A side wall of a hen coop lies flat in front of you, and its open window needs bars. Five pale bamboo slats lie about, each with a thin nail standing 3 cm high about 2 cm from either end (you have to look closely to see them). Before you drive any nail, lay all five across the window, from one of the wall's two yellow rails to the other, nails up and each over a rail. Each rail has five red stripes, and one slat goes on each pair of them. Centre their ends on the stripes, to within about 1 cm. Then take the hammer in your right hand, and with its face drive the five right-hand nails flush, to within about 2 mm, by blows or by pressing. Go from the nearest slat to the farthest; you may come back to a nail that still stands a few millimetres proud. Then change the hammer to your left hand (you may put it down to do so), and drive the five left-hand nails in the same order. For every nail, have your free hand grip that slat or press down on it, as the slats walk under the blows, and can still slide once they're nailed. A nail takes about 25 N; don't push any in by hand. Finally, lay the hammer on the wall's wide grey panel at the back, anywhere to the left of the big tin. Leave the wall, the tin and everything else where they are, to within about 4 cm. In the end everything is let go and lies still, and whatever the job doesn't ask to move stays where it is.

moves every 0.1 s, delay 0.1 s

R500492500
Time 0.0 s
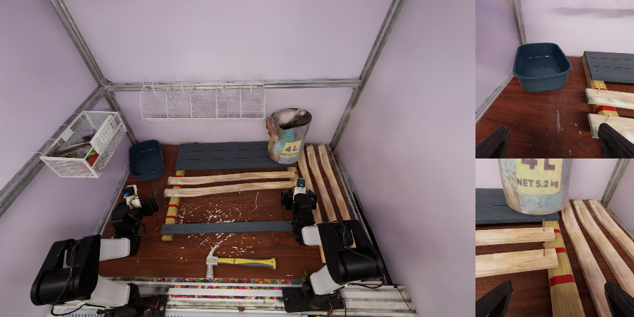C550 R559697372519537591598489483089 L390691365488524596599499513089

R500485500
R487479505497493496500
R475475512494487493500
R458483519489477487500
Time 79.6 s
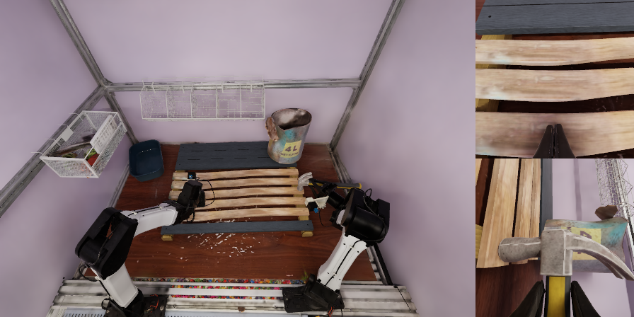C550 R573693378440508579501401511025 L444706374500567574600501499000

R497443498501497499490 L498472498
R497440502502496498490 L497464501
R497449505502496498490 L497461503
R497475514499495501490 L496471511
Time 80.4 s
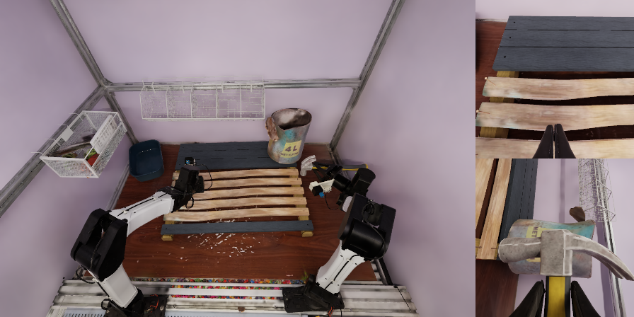C550 R573673386436507577497400507025 L444692384500563577600499501000

R498524516497495502490 L499530510496501502500
R497518507498497501490 L501520505
R497511503500497500490 L503512504
R497503502502497499490 L502506502
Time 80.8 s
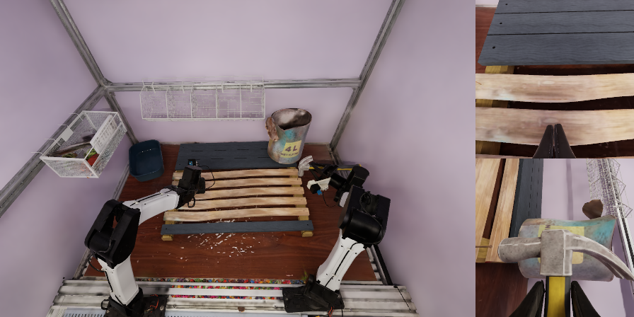C550 R573681391434509575500401512025 L444701387498567574600502501000

R497500502503497499490 L500505500
R497500501502497499490 L499506498
R497500501502497499490 L499507497
R497500501501497500490 L499508496
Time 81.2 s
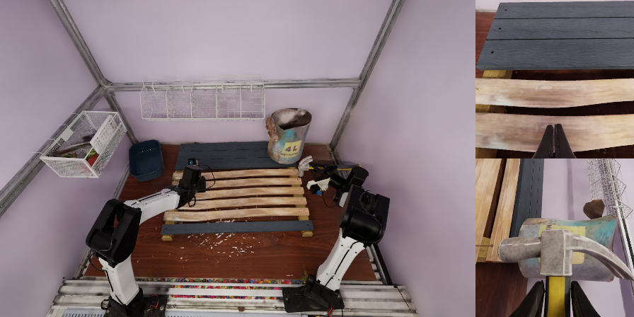C550 R573681391434509575499401511025 L444700389499565576600501501000

R497500501 L498508496
R497500501 L498508496
R497499500 L498508496
R498499500 L498506497
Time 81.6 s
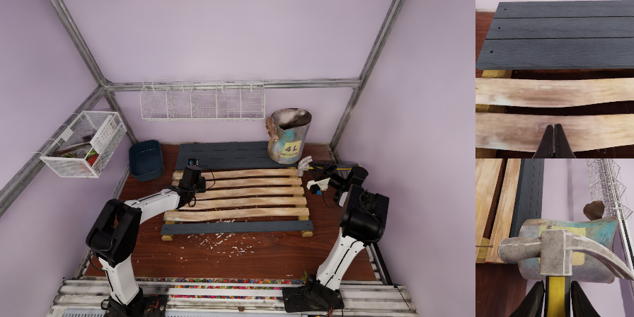C550 R573681391433508574499401510025 L444701388499565576600501500000

L499503498
hold
hold
hold
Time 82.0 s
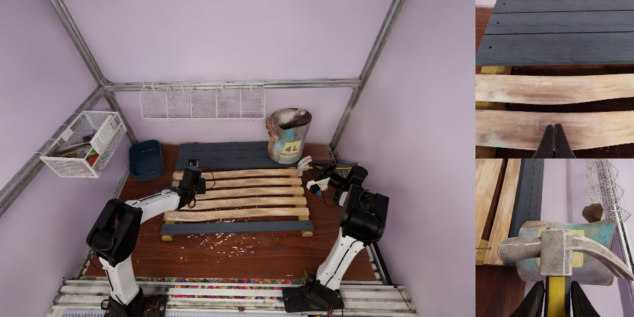C550 R572681391432508573499400509025 L444702388499566575600501500000

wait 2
R500504500 L500506500
R500508500 L500513500
R500511500 L499520497497501501500
R500513500 L498523495495501501500
R500516499 L497523492493501502500
R499519499 L496525489492501503500
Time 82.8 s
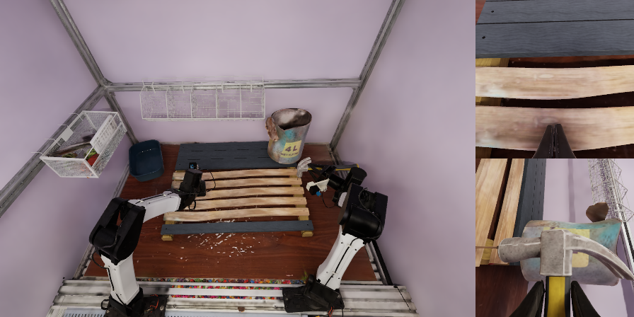C550 R572684392432508573499400509025 L443706387499568574600502500000

R498536495492502503490 L494536481488501504500
R497555491484504507490 L492546474483501506500
R495580484473506511490 L489557466479502507500
R492604477463508515490 L486567459474502509500
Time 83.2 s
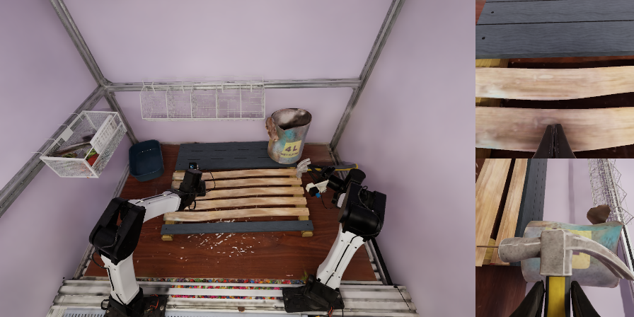C550 R572685392431506572497400506025 L443706387499567574600502500000

R491609475461508516490 L485570456473502509500
R490614473459508516490 L484573453472502510500
R489618471457509516490 L484572453472502510500
R488623469455509517490 L484572453472502510500
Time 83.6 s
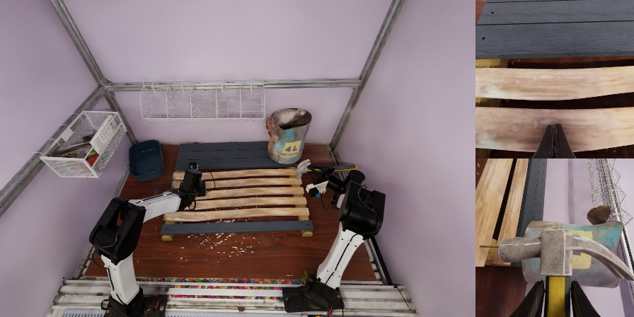C550 R572687392431505572498400505025 L444706387499567574600502500000

R487625466453509517490 L484572453471502510500
R486628463452509518490 L484572453471502510500
R484629460451509518490 L484572453471502510500
R483630457450509518490 L484572453471502510500
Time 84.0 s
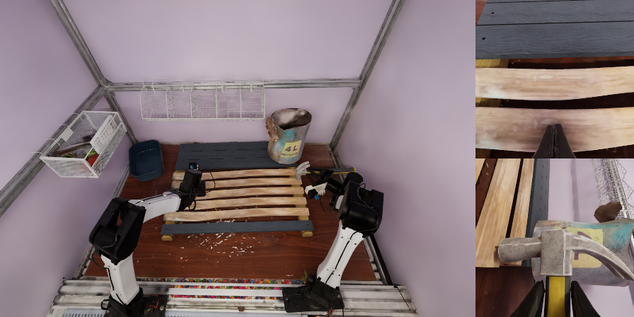C550 R572692392432507573500400509025 L444706387499567574600502500000

R481630454450508518490 L484572453471502510500
R480632451449508519490 L484572453471502510500
R476641444444508520490 L484572453471502510500
R473651437440509521490 L484572453471502510500
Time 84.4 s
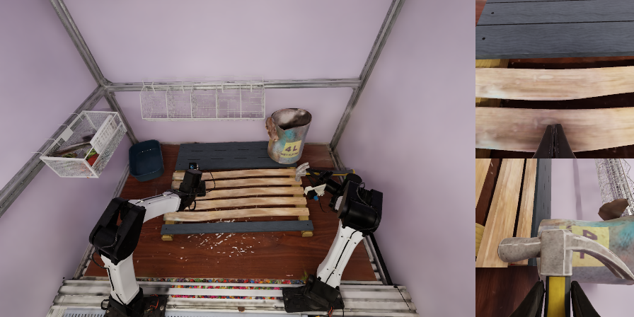C550 R573693392432507573500400510025 L444706387499567574600502500000

R473651437439509521490 L484572453471502510500
R473650437440509521490 L484572453471502510500
R475646440441508521490 L484572453471502510500
R476641443443508520490 L484572453471502510500
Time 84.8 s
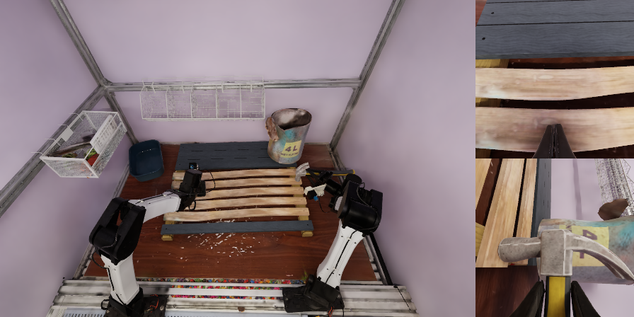C550 R573693392433507574500400509025 L444706387499567574600502500000

R482616456454507517490 L484572453471502510500
R487592470464505513490 L484572453471502510500
R492562480476504508490 L489552468480501507500
R496534490487502504490 L494531483488500504500
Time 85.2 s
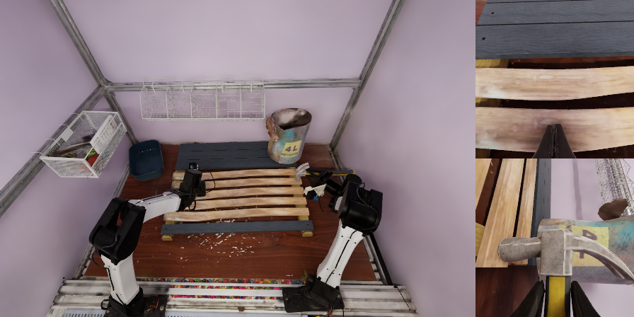C550 R573693392433507574500400509025 L444706387499567574600502500000

R497508494493500501490 L497509494495500502500
R498482497500499498490 L500488504501499500500
R498463497 L500480503
R498443497 L501471502
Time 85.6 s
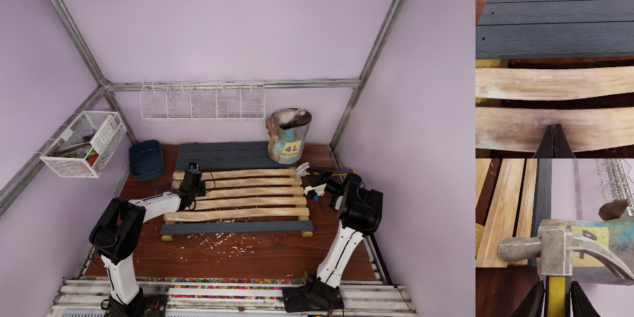C550 R572693392432508573500401511025 L443706387499567574600502500000

R498437501 L500463505
R498441505504499498490 L500455509
R497464514502498499490 L499457518503500498500
R495485521498497501490 L498464525503500498500
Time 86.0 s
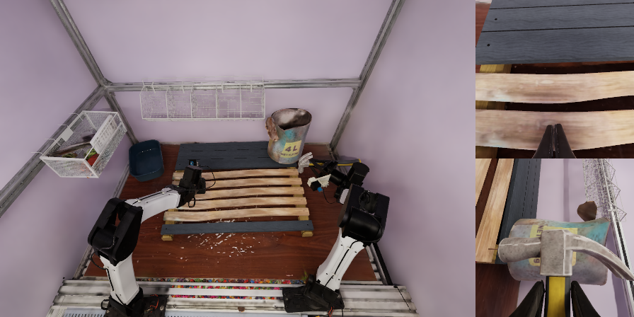C550 R573676394432507573498400507025 L444701389498568573600502500000

R495500527496496501490 L497481529
R496513531495496502490 L497499530
R498524524495497502490 L499517522
R499528516495498502490 L500524515497501501500
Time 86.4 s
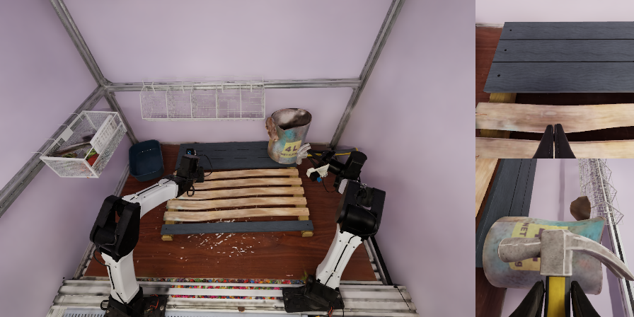C550 R571674403428506570497400505025 L442696398499566575600500501000

R500522506496499501490 L503515509
R500512502 L505504509503501499500
R500503500 L505494510505501499500
L505492509504501499500
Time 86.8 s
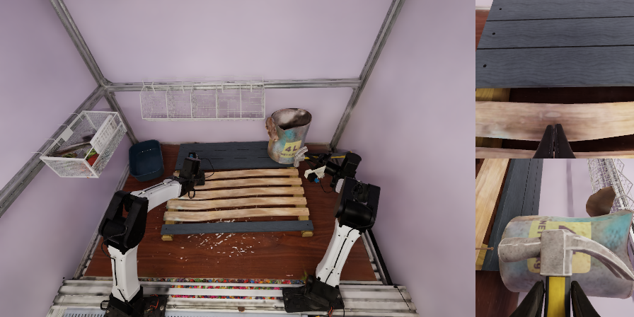C550 R571681406428508568499401511025 L441704399498569573600502500000

L503495506
L503496505
L503496505
L503496505
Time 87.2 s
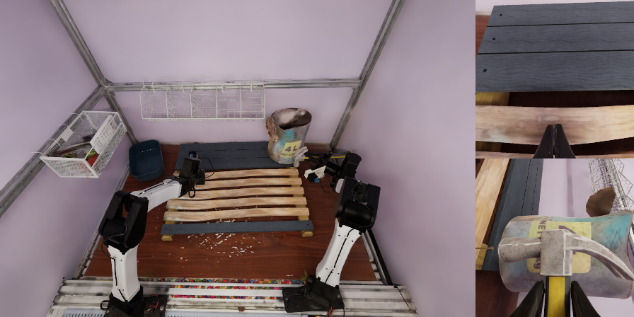C550 R571681406428508568498401510025 L442703400499568573600502500000

L503495505
L503495504
L502495503
L501497502
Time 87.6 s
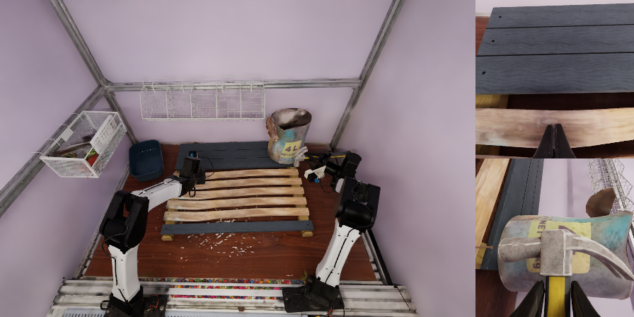C550 R571681406427508568498400509025 L442702401499567574600502500000

L501498501
hold
hold
hold
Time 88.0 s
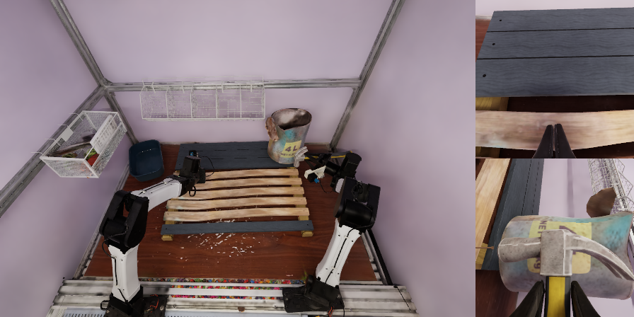C550 R571682406427508568498400510025 L442702401499567575600501500000

hold
R500503500 L500507499
R500506501 L500514500
R500510501 L500521496498500501500
R500514501 L498528491495500501500
R500518501 L496530486492500502500
R500520500 L495531483491500503500
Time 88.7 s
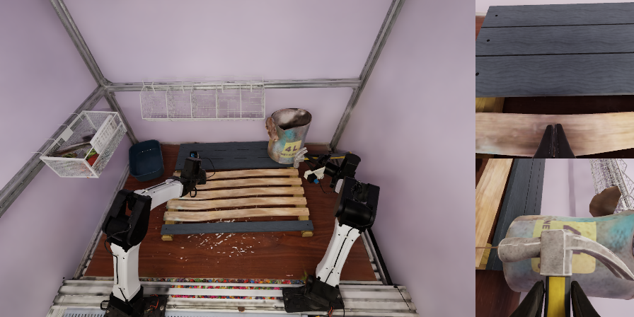C550 R571684406427509568498401510025 L443705401499567574600501500000

R499540496493502503490 L494537479488500504500
R498561493485504506490 L492547472484501505500
R496590486473506510490 L490557465480501506500
R494618478463508513490 L488568458476501507500
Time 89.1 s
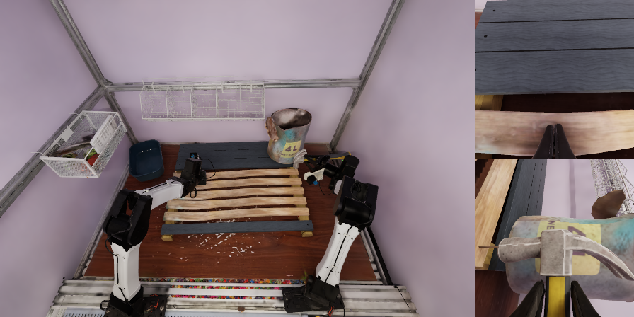C550 R571685406426507567497400507025 L443706401499567574600502500000

R493623476460508513490 L486575452473501508500
R492628474458509514490 L484583446470501509500
R492632472457509514490 L485582447470501509500
R491638470455509514490 L484582447470501509500
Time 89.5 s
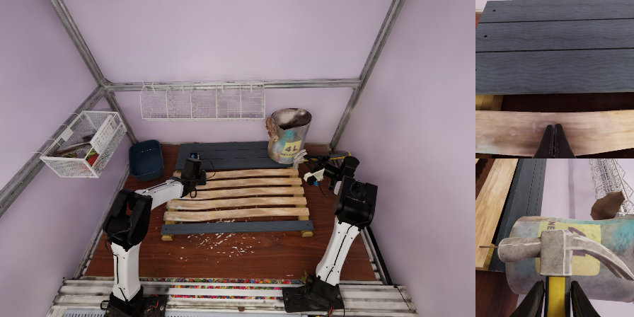C550 R571686406426506566497400505025 L443706401499567574600502500000

R490643468453510514490 L484581447470501509500
R489646465451510515490 L484581447470501509500
R488648463450510515490 L484581447470501509500
R487650460449510515490 L484581447470501509500
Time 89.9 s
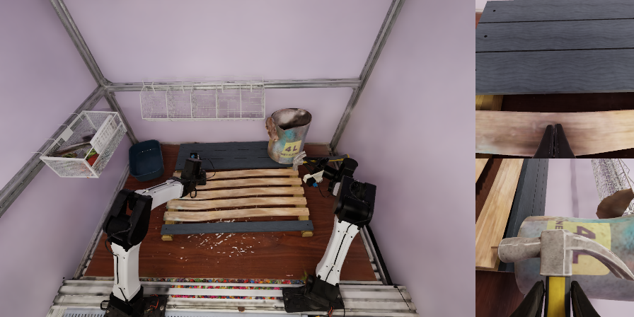C550 R571690406426506567498400508025 L443706401499567574600502500000

R486651457449510515490 L484581447470501509500
R484651453448510516490 L485581447470501509500
R483651450447509516490 L484581447470501509500
R482657448445509516490 L484581447470501509500
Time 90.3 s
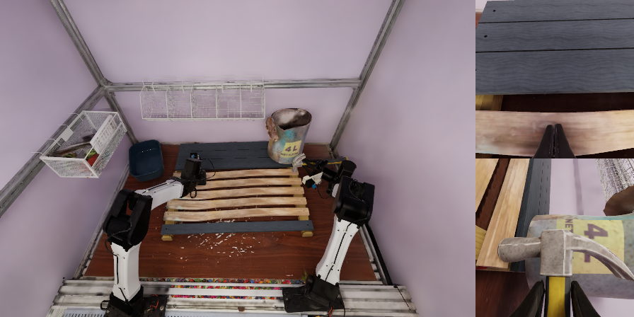C550 R571693406427507568499400510025 L443706401499567574600502500000

R481658445444509517490 L484581447470501509500
R480663442442509517490 L484581447470501509500
R480663442442509517490 L485581447470501509500
R480663442442509517490 L484581447470501509500
R481658445444509517490 L484581447470501509500
R482653448446509516490 L484581447470501509500
R487626460456508513490 L485581447470501509500
R491599473466507510490 L485581447470501509500
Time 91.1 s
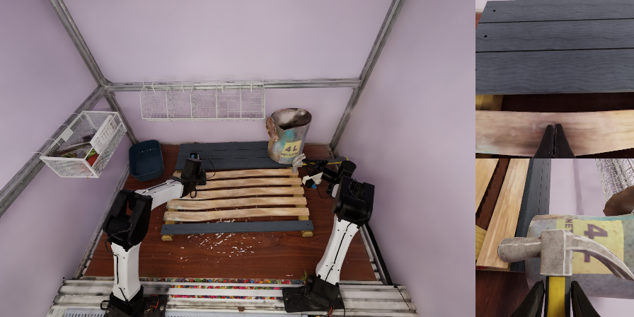C550 R571693406427507568499400509025 L443706401499567574600502500000

R495567483477505507490 L489559463479501506500
R498539493487503503490 L493536479488500504500
R499511496494502501490 L496512489495500502500
R499483499500501499490 L499488499502499500500
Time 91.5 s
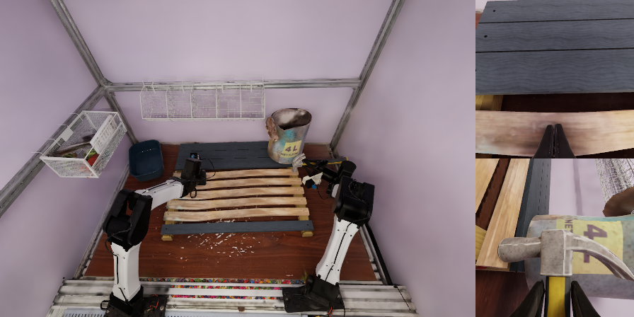C550 R571693406427507567499400509025 L443706401499567574600502500000

R500474498 L499483499
R500464499 L499479498
R500460499 L499479498
R501459500503502498490 L499480498
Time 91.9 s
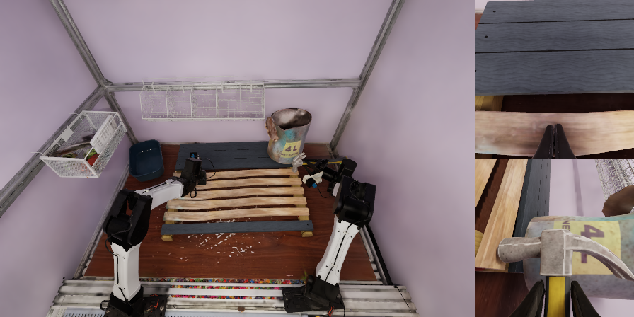C550 R571691406426508567500401512025 L443706401499567574600502500000

R501468501503502498490 L498482498
R501477501502502498490 L498482498
R501484500502502499490 L499482498
R501485500502502499490 L499483499
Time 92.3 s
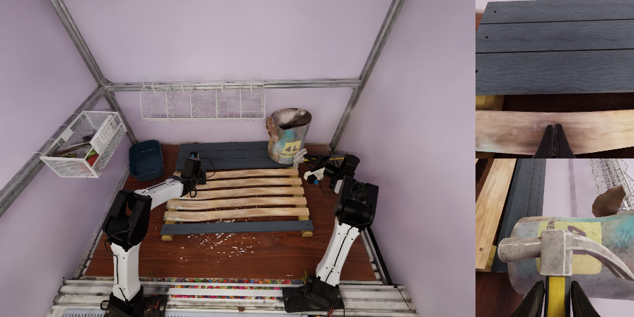C550 R571685406426508567499401512025 L442705401499568573600502500000

R501483500503502498490 L499487500
R501483500503502498490 L499495500
R501484500503502498490 L499502499
R501488500503502498490 L498504499
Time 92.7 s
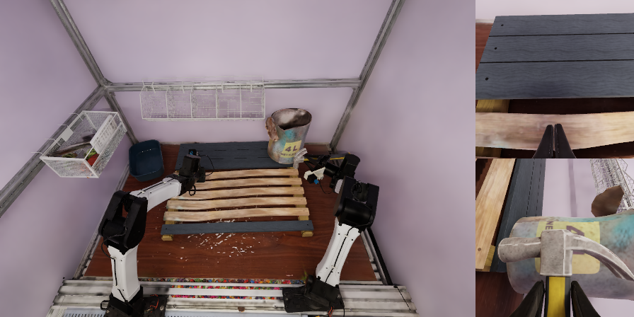C550 R571684406427508568499401511025 L443700401500566575600501500000

R500495500 L498504499
R500503500 L499503499
R500506500 L500503499
R499506499 L499503499
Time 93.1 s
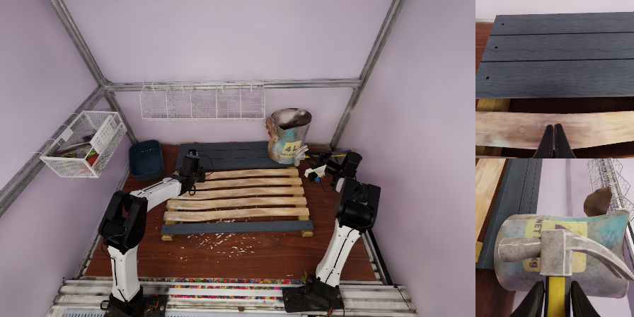C550 R571680406428508569497400508025 L442700401499566575600501500000

R499506499 L499503499
R499506499 L500503499
R499504499 L500503499
R499503500 L500503499
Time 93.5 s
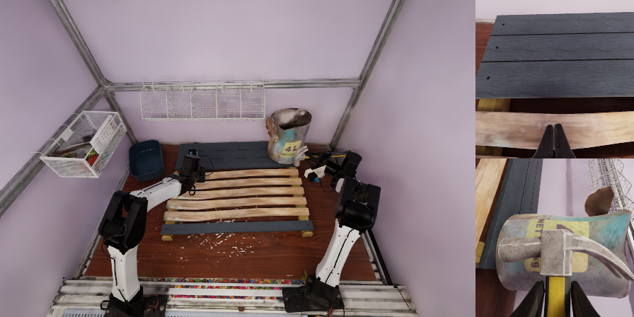C550 R571681406428508569497400509025 L442700401499566575600502500000

R500503500 L500503499
R500502500 L500503499
R500502500 L500503499
R500502500 L500503499
R500494500 L499494498
R500486500 L498486497
R489480496494502504490 L483477476497500500515
R479473492489504506490 L471467456496500500515
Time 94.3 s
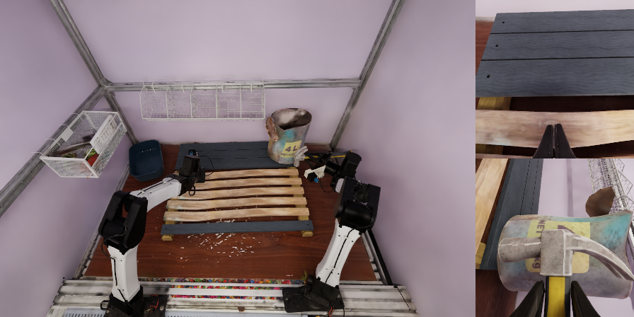C550 R571681406428509569498401511025 L441700399498568573600502500003

R460475484480508512490 L458461436496500499532
R447482480472510516490 L452462431496501499521
R441494478466513519490 L452470428494502499521
R442504480462516521490 L455478426492503499511
